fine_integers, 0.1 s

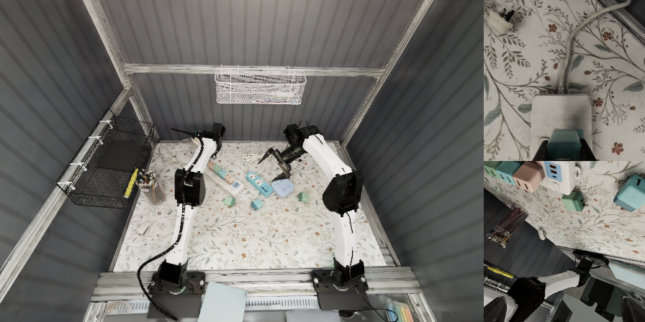R 381 -45 210, -23 75 -62, -64 -60 -49, 94. L 566 256 98, 37 43 -83, 74 -67 -1, 26. Camera -112 80 887, 63 -2 -78, -2 -100 1
38082,-4537,21047,-22152,6871,6335,9352,56581,25622,9775,-25450,-11266,-7779,2553

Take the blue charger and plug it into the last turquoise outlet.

38093,-4553,21047,-22151,6872,6334,9460,56535,25633,9772,-25444,-11267,-7749,0
